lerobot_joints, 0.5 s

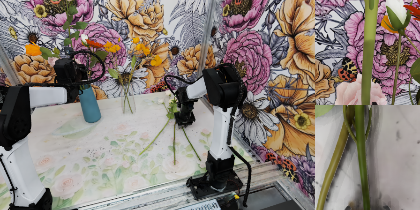R joints 3 103 58 -34 2 8, 343 -297 14, 21 -2 -98, -10 -99 0, 31. L joints -16 103 74 34 -17 4, 545 199 339, 100 3 9, 3 -100 -5, 5. Camera -284 7 633, 80 -20 -57, -25 -97 0
{"right_j1.pos": 2.6, "right_j2.pos": 103.2, "right_j3.pos": 58.3, "right_j4.pos": -33.9, "right_j5.pos": 1.8, "right_j6.pos": 7.6, "right_grip.pos": 33, "left_j1.pos": -15.7, "left_j2.pos": 102.8, "left_j3.pos": 73.6, "left_j4.pos": 33.9, "left_j5.pos": -17.1, "left_j6.pos": 4.0, "left_grip.pos": 5}

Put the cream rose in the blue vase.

{"right_j1.pos": 2.7, "right_j2.pos": 103.3, "right_j3.pos": 57.7, "right_j4.pos": -33.4, "right_j5.pos": 1.7, "right_j6.pos": 7.5, "right_grip.pos": 34, "left_j1.pos": -19.0, "left_j2.pos": 109.5, "left_j3.pos": 73.7, "left_j4.pos": 32.6, "left_j5.pos": -30.2, "left_j6.pos": 3.9, "left_grip.pos": 0}
